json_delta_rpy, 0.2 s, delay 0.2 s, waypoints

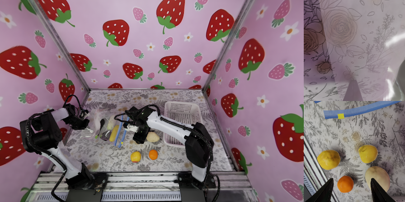R 211 15 125, -7 22 -97, 93 -33 -14, 64. L 329 425 19, 9 -18 -98, 0 -98 19, 0. Camera -51 -55 796, 64 0 -77, -1 -100 0

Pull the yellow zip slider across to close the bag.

{"right": {"position": {"x": 0.5, "y": 60.0, "z": -10.0}, "rotation": {"roll": 9.1, "pitch": -10.2, "yaw": 0.3}, "grip": 0.52}, "left": {"position": {"x": 2.2, "y": 0.0, "z": -6.0}, "rotation": {"roll": 0.4, "pitch": 0.1, "yaw": -0.2}}}
